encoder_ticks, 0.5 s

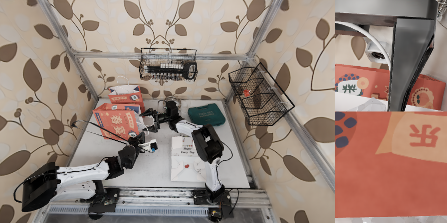R joints 31 118 78 36 -76 115, 330 83 237, -29 96 -2, -46 -15 -88, 88. L joints -59 67 25 29 -45 66, 274 83 207, 96 -24 -15, -21 -23 -95, 3. Camera -118 -60 891, 63 0 -77, 1 -100 0
2397,3387,2932,2453,1188,3358,88,1379,2810,2333,2379,1539,2803,3

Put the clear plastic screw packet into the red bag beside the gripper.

2401,3393,2949,2438,1188,3355,84,1379,2810,2333,2379,1541,2802,0
